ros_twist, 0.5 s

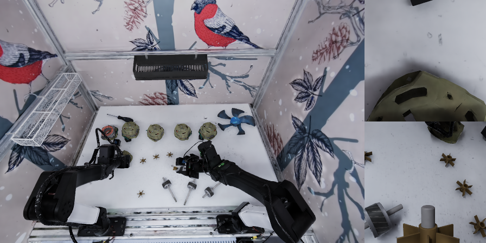R 219 -40 132, 20 82 -53, 97 -8 25, 44. L 327 285 26, 63 -4 -78, -5 -100 0, 81. Camera -121 -56 880, 64 0 -77, -2 -100 -1

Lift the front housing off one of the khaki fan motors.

right_twist: {linear: {x: 0.000, y: 0.000, z: 0.000}, angular: {x: 0.00, y: 0.00, z: 0.00}}
right_gripper: {position: 0.000}
left_twist: {linear: {x: 0.001, y: 0.000, z: -0.006}, angular: {x: 0.01, y: 0.00, z: 0.01}}
left_gripper: {position: 0.069}
